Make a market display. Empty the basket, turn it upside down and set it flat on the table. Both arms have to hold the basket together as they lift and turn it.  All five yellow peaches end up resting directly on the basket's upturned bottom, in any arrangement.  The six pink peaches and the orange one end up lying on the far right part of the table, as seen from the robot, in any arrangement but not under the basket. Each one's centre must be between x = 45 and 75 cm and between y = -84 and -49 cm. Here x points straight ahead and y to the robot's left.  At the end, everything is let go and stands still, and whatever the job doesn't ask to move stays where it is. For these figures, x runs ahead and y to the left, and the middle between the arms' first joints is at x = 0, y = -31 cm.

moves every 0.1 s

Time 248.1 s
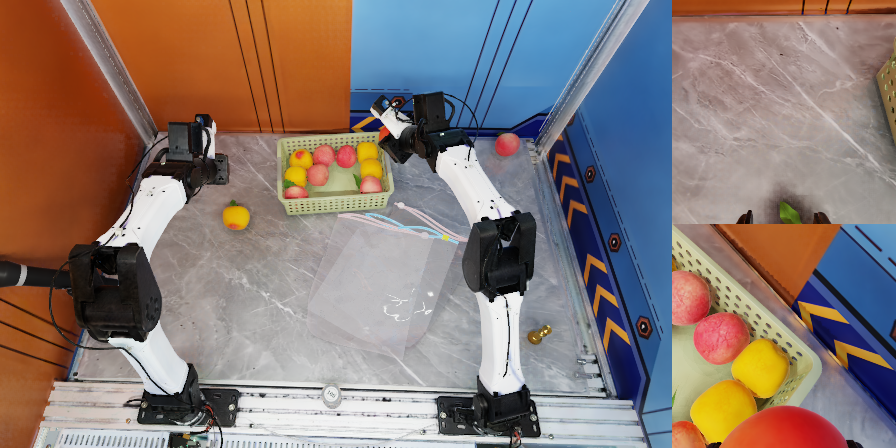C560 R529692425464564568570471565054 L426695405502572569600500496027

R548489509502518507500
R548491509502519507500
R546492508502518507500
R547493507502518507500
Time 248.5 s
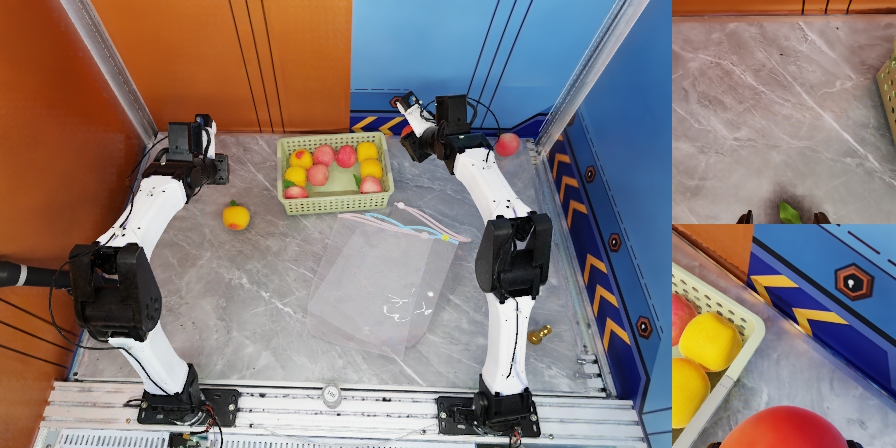C560 R544693426472564572582476553054 L426695405502572569600500496027

R549492507502519507500
R548491506502518506500
R548491506502519506500
R549491506502519506500
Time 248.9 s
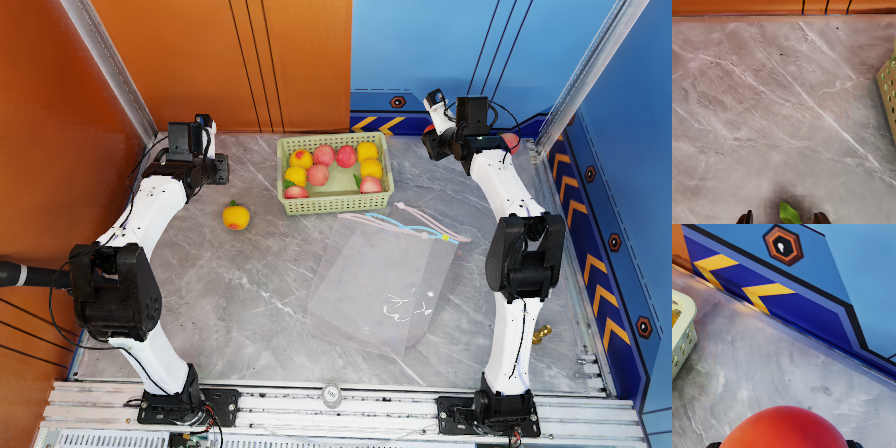C560 R556694428481564575589480540054 L426695405502572569600500496027

R547492505501518506500
R548494505501518506500
R550495505501519506500
R548496505501518506500
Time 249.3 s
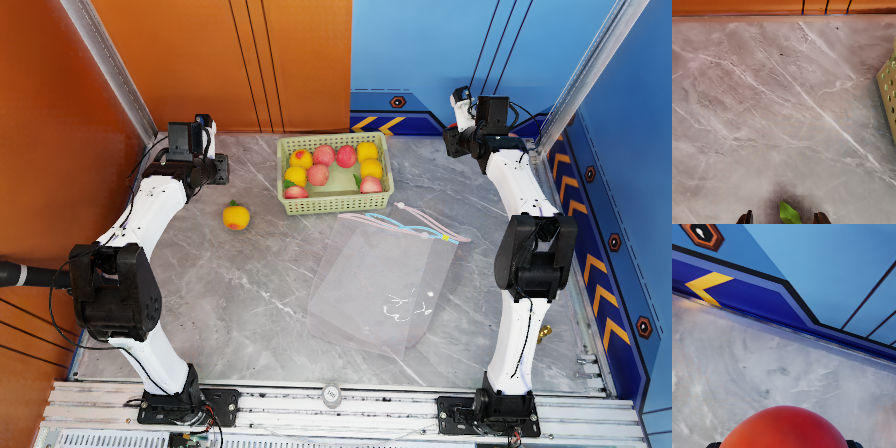C560 R572694429492564577596485523054 L426695405502572569600500496027

R549497505500519506500
R549499506500519506500
R547502507499518506500
R549512506497518506500
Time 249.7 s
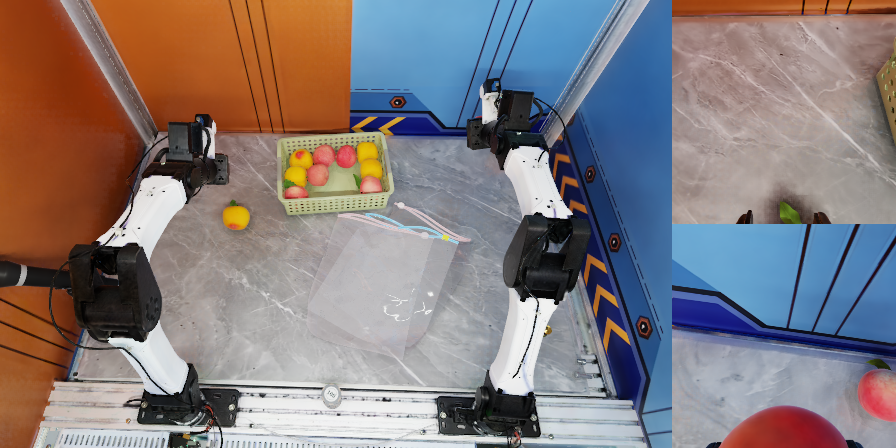C560 R586690430502561579599490506054 L426695405502572569600500496027

R550521505495519506500
R549524503494518506500
R549525503494519506500
R549525503495519506500
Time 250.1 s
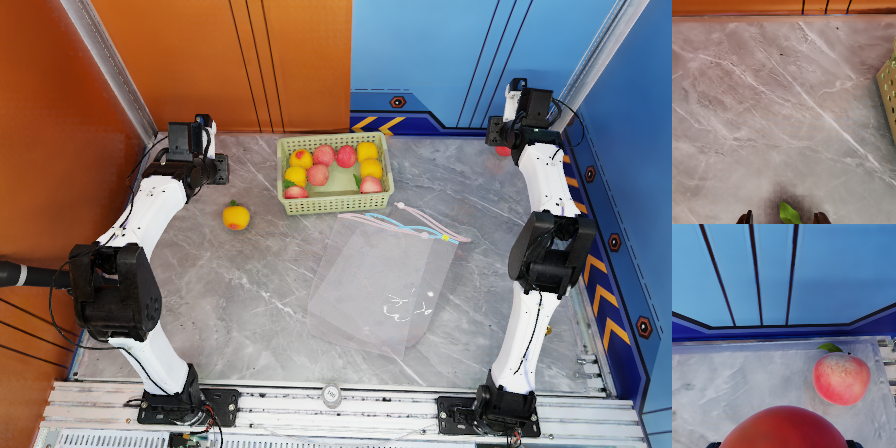C560 R600692432511564576599495489054 L426695405502572569600500496027

R547525503495518506500
R543535501493515506500
R539543500490513506500
R531544499490510505500
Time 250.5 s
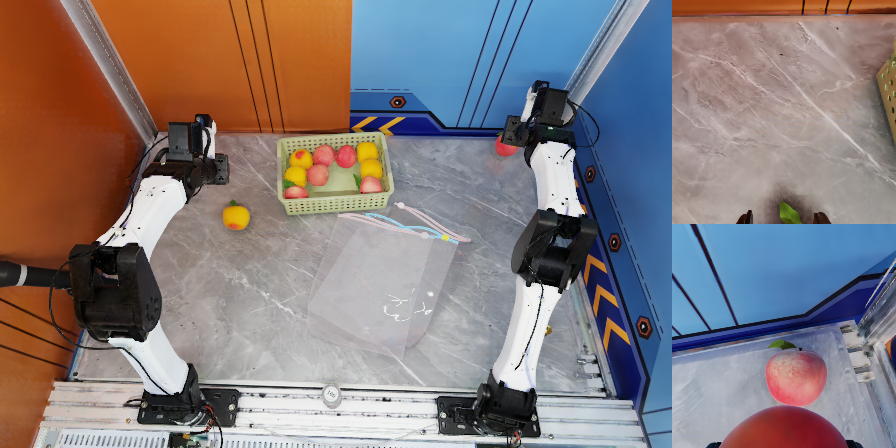C560 R613698433518567572597499476054 L426695405502572569600500496027

R523551497489507504500
R518555495488504504500
R514549496490503503500
R511547497491502503500
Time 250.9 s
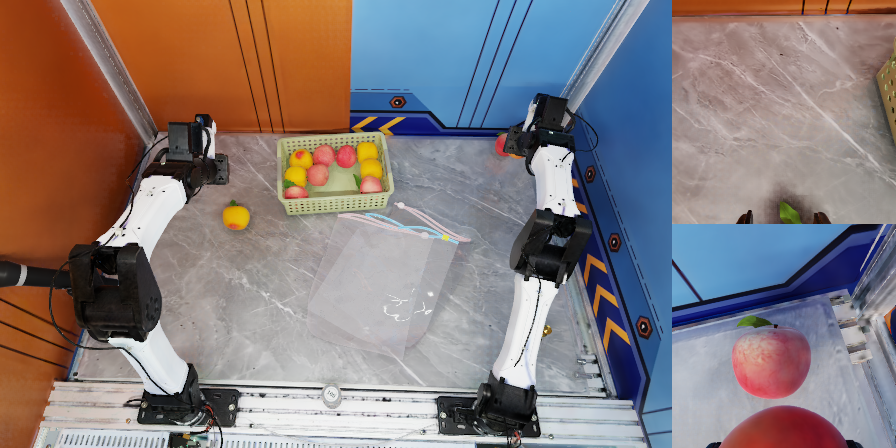C560 R617710433519574565596499473054 L426695405502572569600500496027

R508544496492502502500
R506537497494502502500
R505533498495502501500
R505531498495502501500
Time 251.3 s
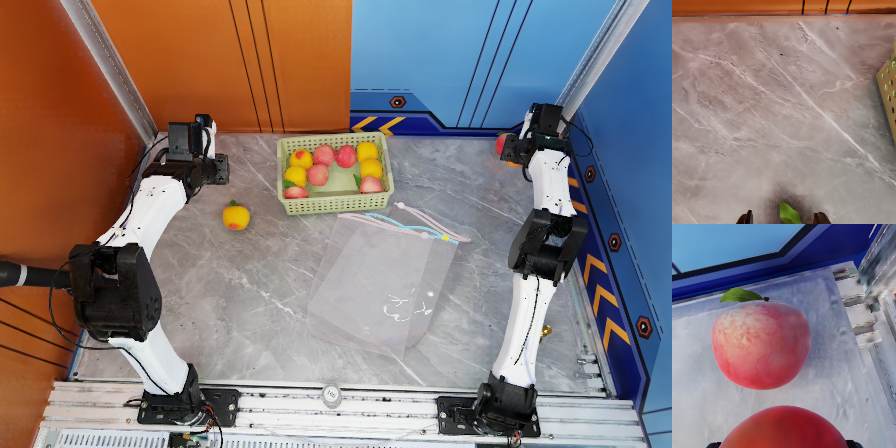C560 R617717432518577562596499473054 L426695405502572569600500496027

R505528498496501501500
R505527498496501501500
R505525498496501501500
R505525498496502501500
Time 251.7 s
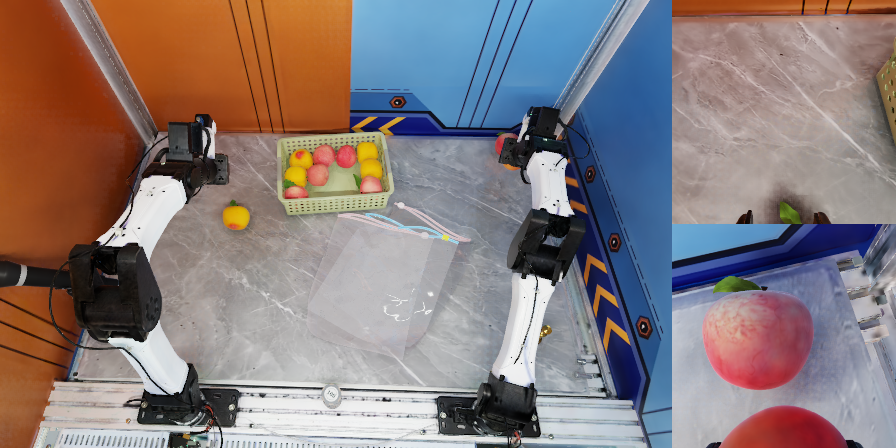C560 R618721432518578560596499473054 L426695405502572569600500496027

R505525497496502501500
R505525496496501501500
R504523497497501501500
R504524497496501501500
R505524497496502501500
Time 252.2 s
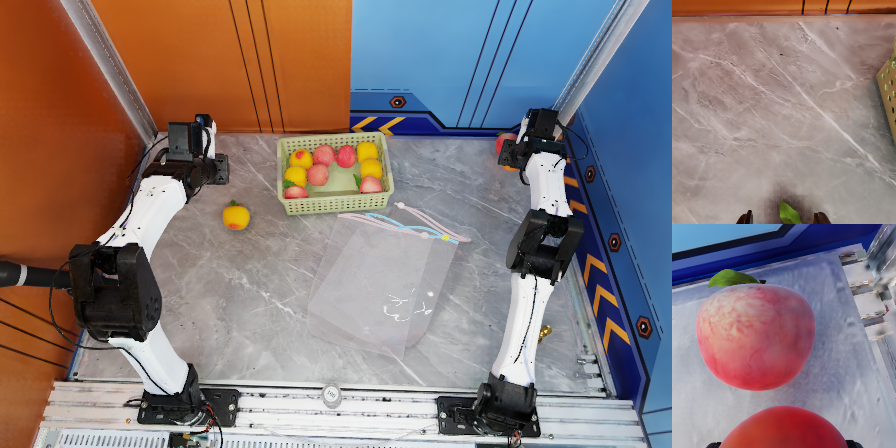C560 R618723433517578560596499473054 L426695405502572569600500496027

R505523497497502501500
R504520496497501501500
R504517496497501501500
R505517496497501501500
R505516496497502501500
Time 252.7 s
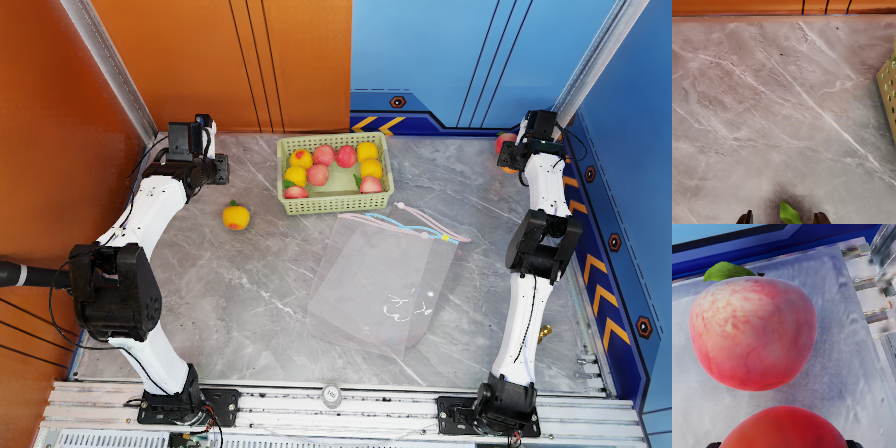C560 R618724432517579559596499473054 L426695405502572569600500496027

R505516496497501501500
R503514497
R502509498
R500503499
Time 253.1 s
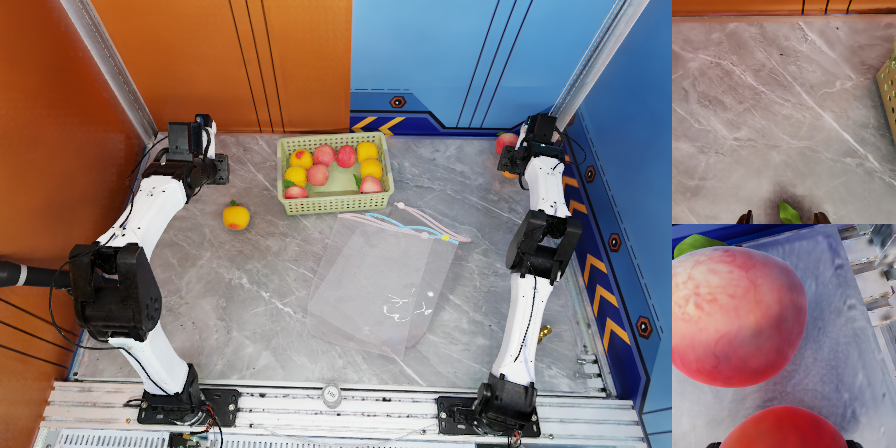C560 R619729431517581557596499472054 L426695405502572569600500496027

hold
R499497501
R499497501
R499497501
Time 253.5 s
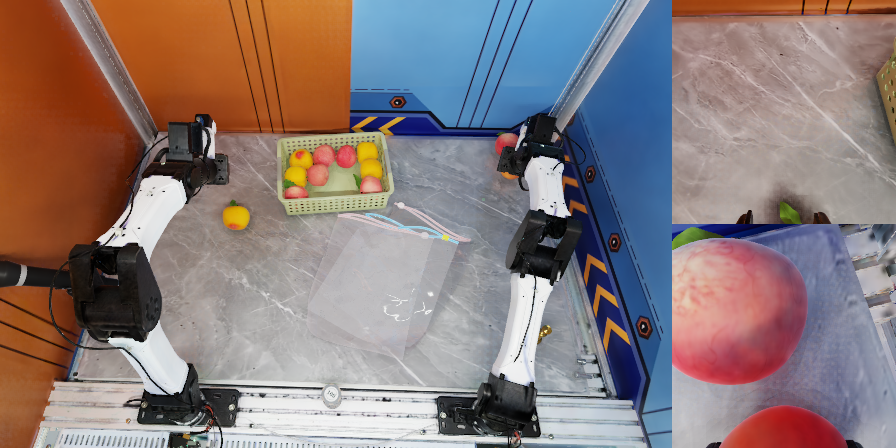C560 R619729431517581556596499472054 L426695405502572569600500496027

R499496501
R499496501
R499497501
R500497501
R500497501
R500497501
R500497501
R500497501
R500497501
R500497501
R500497501
R500497501501501500534
R500497501501500500534
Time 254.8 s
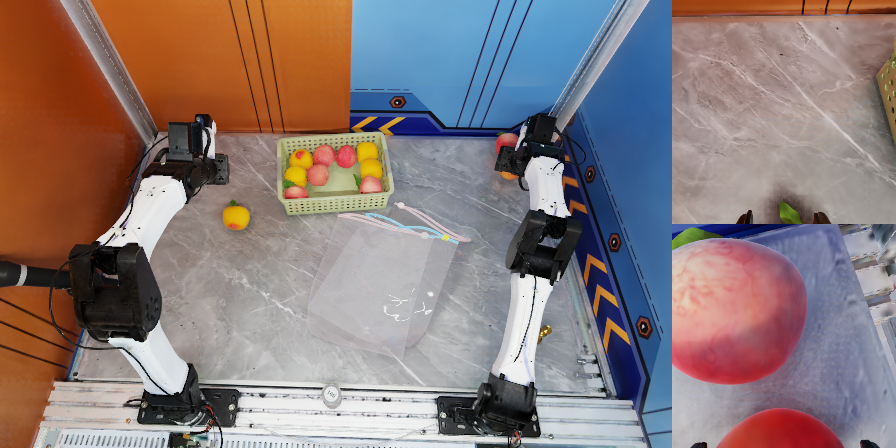C560 R619729431517581556596500471076 L426695405502572569600500496027

R501497501501500500520
R501497501
R499489498
R498481495
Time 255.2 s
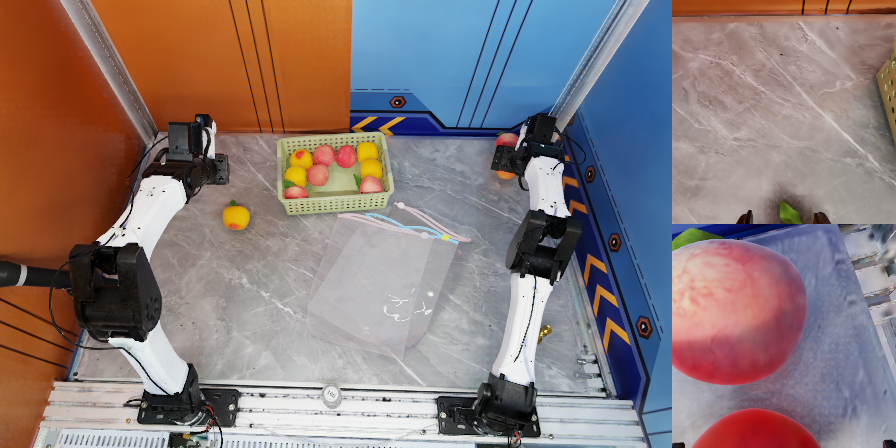C560 R619729431517581556596500471086 L426695405502572569600500496027

R498471493
R498461491
R498451493504500501500
R498445494506499502500
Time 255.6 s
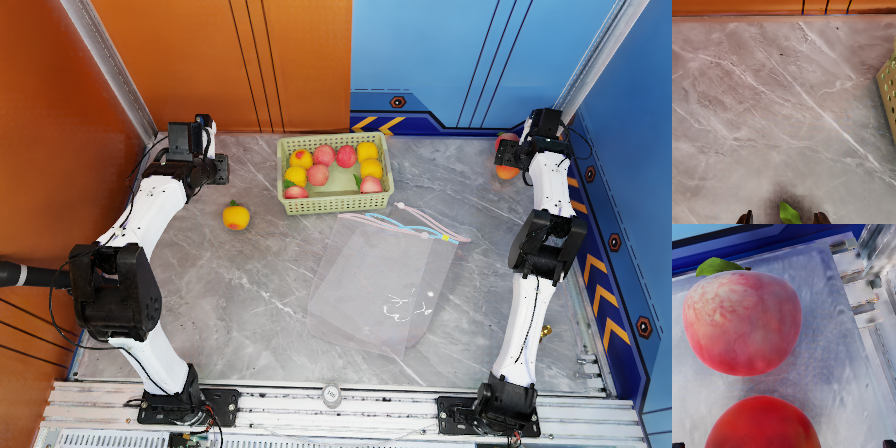C560 R619720430517579558596500471086 L426695405502572569600500496027

R485446492505499504500
R473450490503498507500
R461463487500498508500
R452477485497498508500
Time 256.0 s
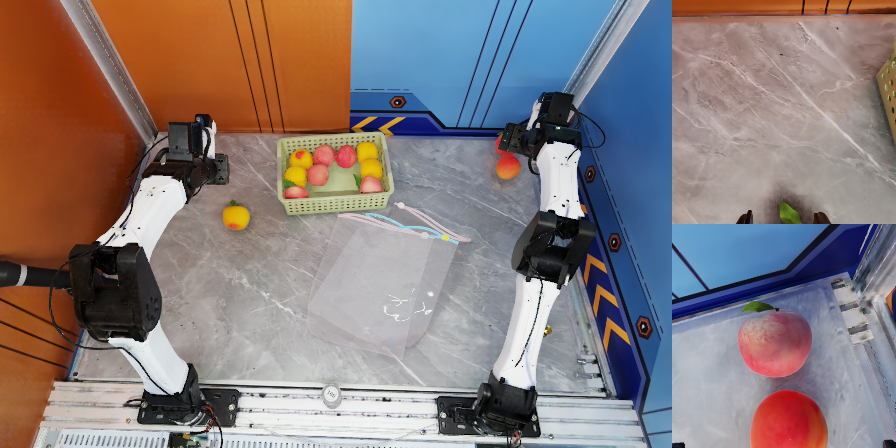C560 R614705429515576563596505471086 L426695405502572569600500496027

R445488485495497508500
R445493485495497508500
R449494485497498507500
R453492484498500507500
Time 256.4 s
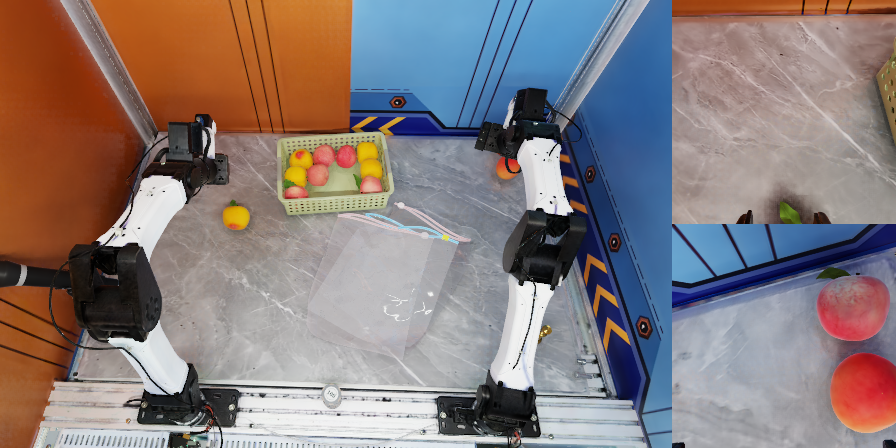C560 R597703426507580560596511474086 L426695405502572569600500496027

R468489488500500505500
R467484493503500504500
R465484493504500504500
R459486490503500505500
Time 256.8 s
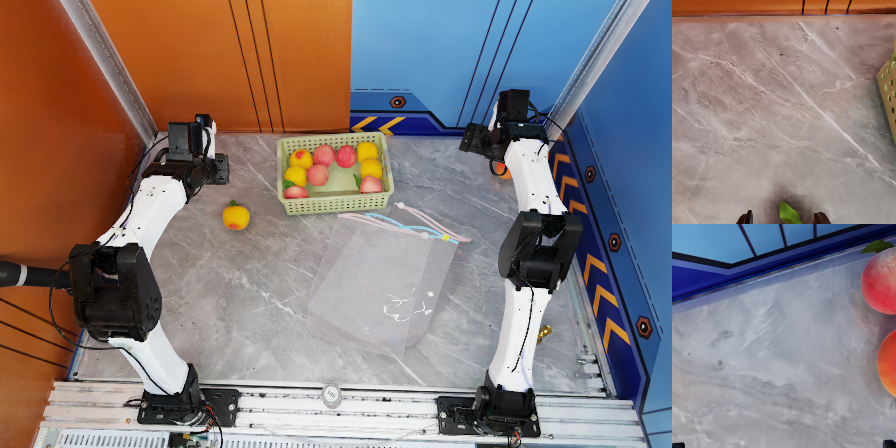C560 R586702424503580560596515475086 L426695405502572569600500496027

R465487493503500504500
R465485494503500504500
R465486493503501504500
R461487490502501504500
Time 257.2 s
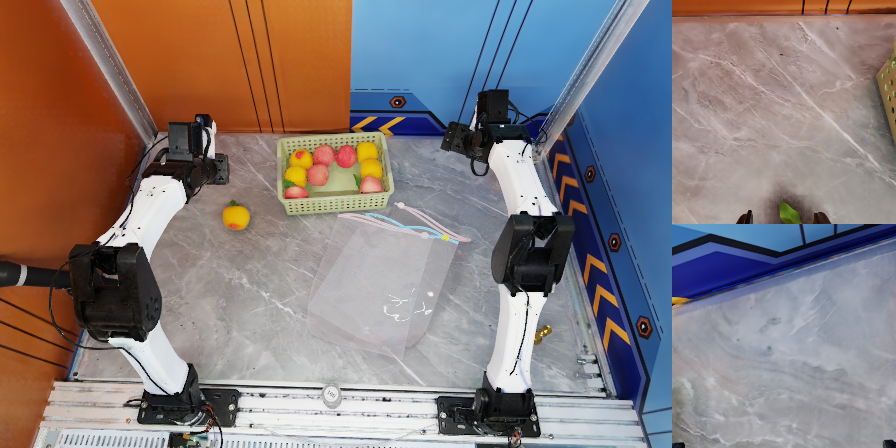C560 R573699422499579562595520476086 L426695405502572569600500496027

R470488491502501503500
R467487491503500503500
R467488490503501503500
R462488489502501503500
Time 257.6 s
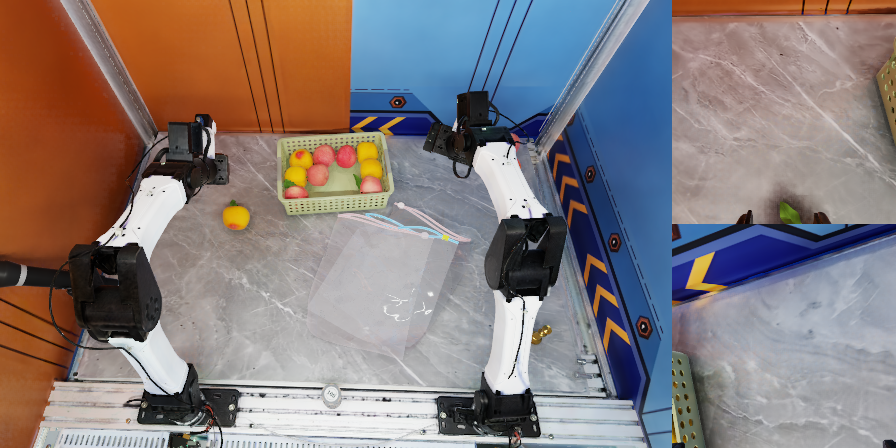C560 R562697420495578563595524478086 L426695405502572569600500496027

R470489492502501503500
R467489491503501503500
R468491489502502503500
R463491487502502503500
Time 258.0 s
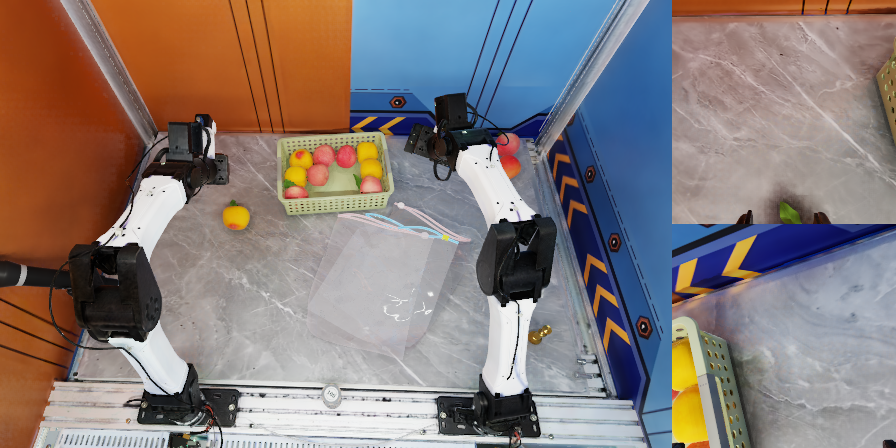C560 R550696418492577563594527479086 L426695405502572569600500496027

R471490490503501503500
R469492488503501503500
R469493487503501503500
R465492487503502504500
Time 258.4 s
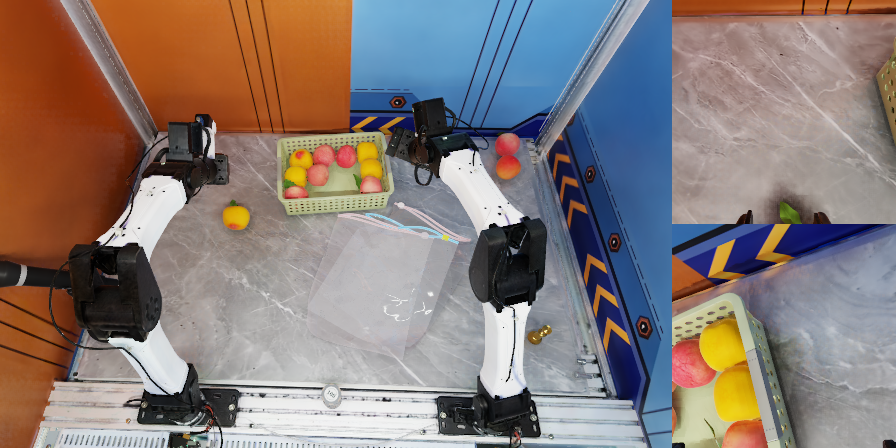C560 R539696415489576564593531480086 L426695405502572569600500496027

R472492490503502503500
R469492489503501503500
R469493488503501503500
R465494486503502504500
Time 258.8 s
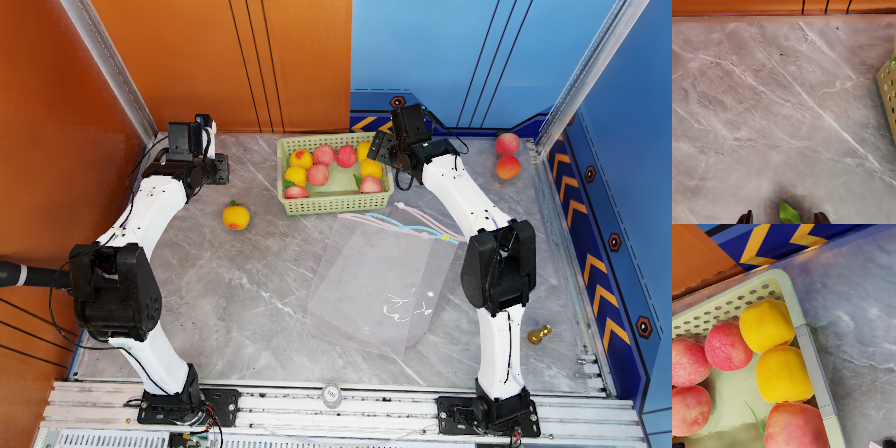C560 R527695413486574565592534481086 L426695405502572569600500496027

R473493488502502503500
R470493488503501503500
R470493488503502503500
R465493487503502504500
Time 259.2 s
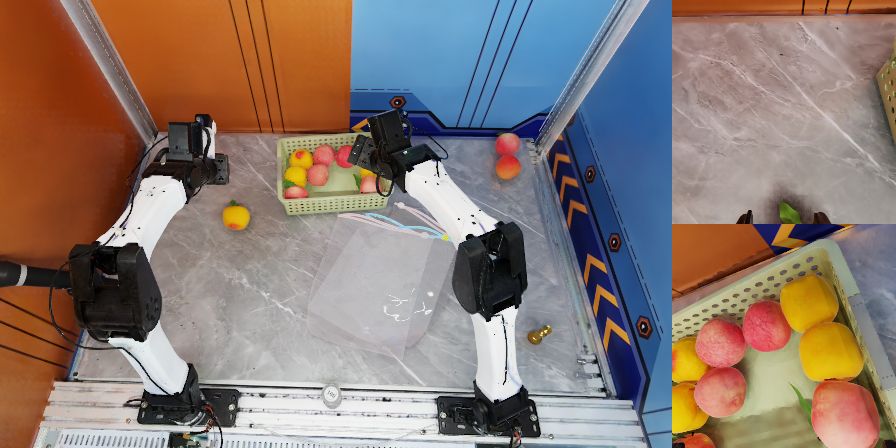C560 R516695409482573566591538482086 L426695405502572569600500496027

R473495489502502503500
R470500491502501503500
R473504495503502503500
R472507497503502503500
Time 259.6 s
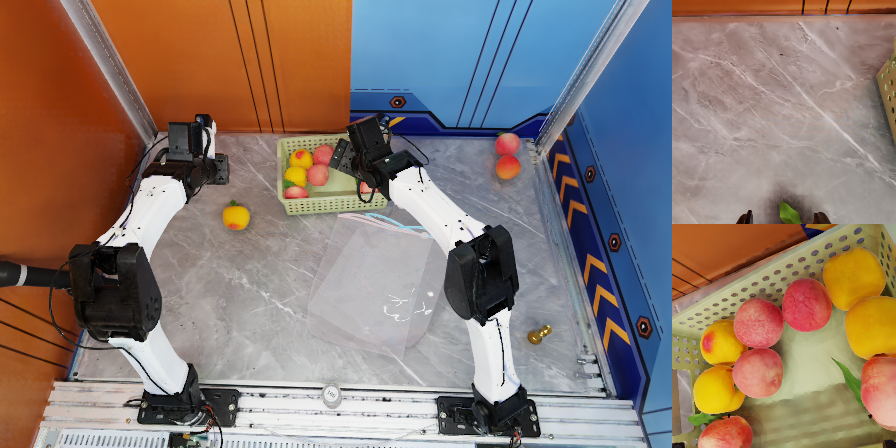C560 R505693406479570568589543484086 L426695405502572569600500496027

R478509499502502502500
R481517501
R486522504500502500500
R488522506
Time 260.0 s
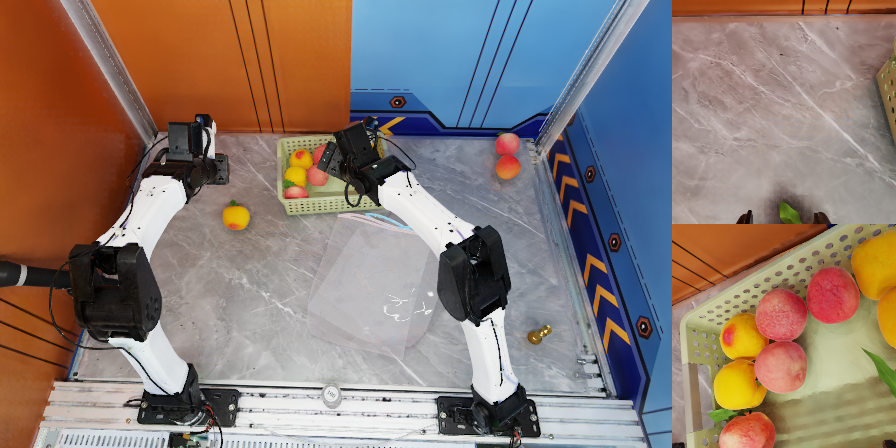C560 R499695406477569569588545485086 L426695405502572569600500496027

R489519505
R490516504501501500500
R490513504
R491513504
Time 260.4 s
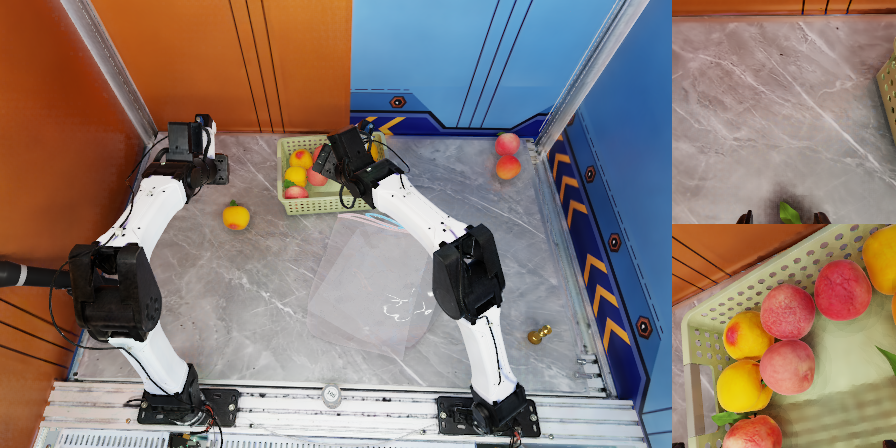C560 R496697406476568570587547485086 L426695405502572569600500496027

R492516503
R492517503500500499500
R494514503
R496511503
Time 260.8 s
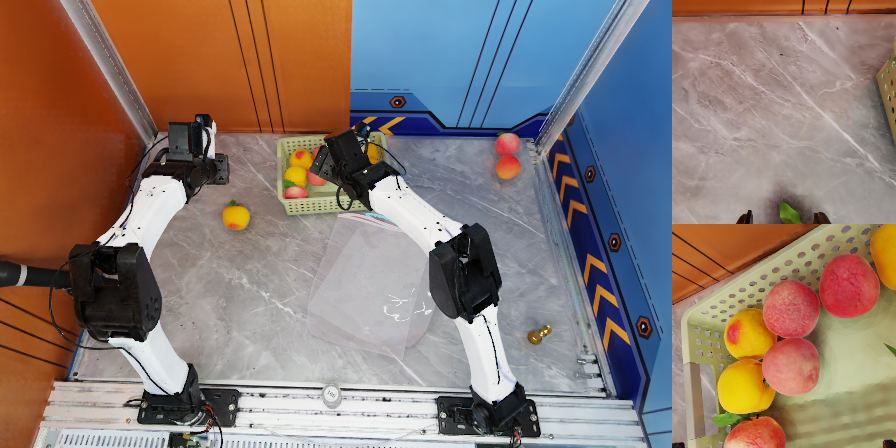C560 R494699407475567570587547485086 L426695405502572569600500496027

R497510502
R498511501
R498512501
R498512501
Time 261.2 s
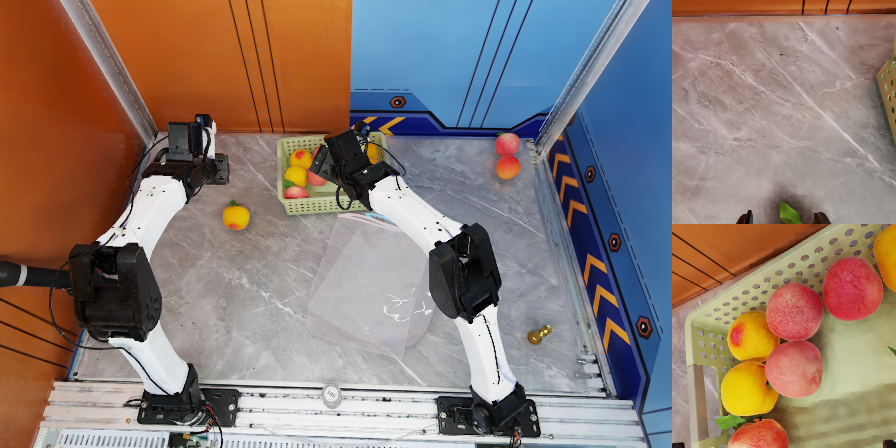C560 R494699407475567570587548485086 L426695405502572569600500496027

R499512500
R499509500
R500503500
hold
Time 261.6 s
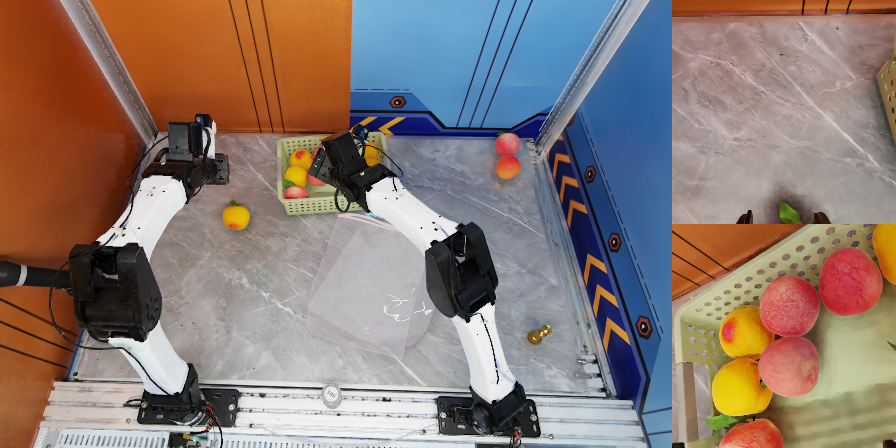C560 R494702407476568570587546485086 L426695405502572569600500496027

hold
hold
R497508508499500500495
R494516515499499500495
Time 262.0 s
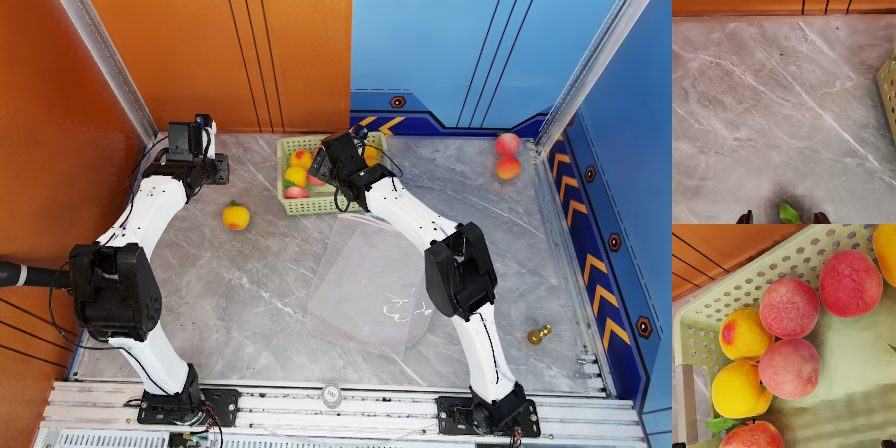C560 R493702408476567570587547485084 L426695405502572569600500496027

R491525524499498499492
R491531526498498499493
R490531528498497499495
R492529528497496499500
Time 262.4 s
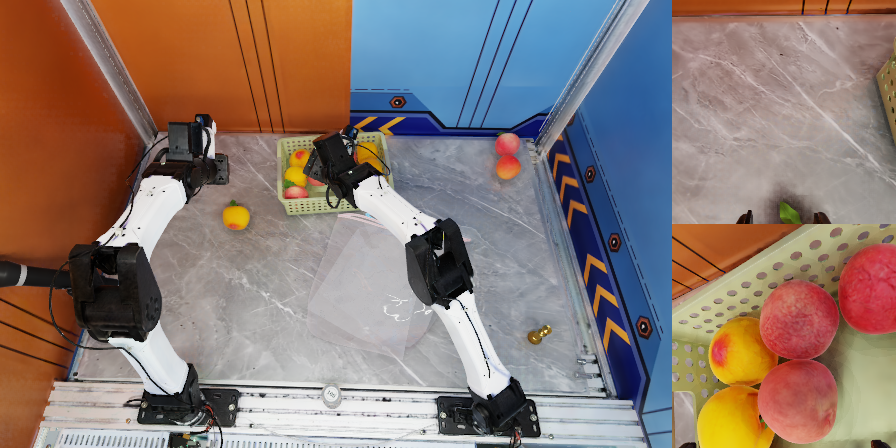C560 R488712417476567570587547486076 L426695405502572569600500496027

R498519519497497498500
R500519513497497498500
R500519508496497498500
R498516508497497499500
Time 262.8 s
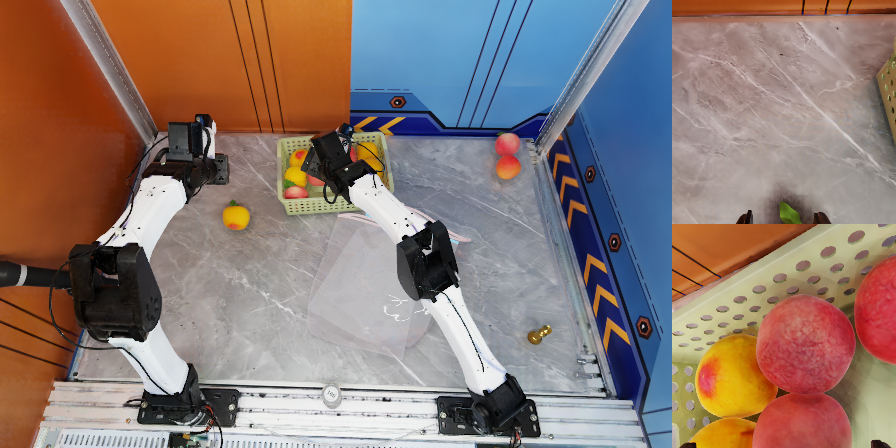C560 R486717423475567570588547487076 L426695405502572569600500496027

R499520505496497498500
R502521501496497498500
R502519500496498498500
R502513499497498498500
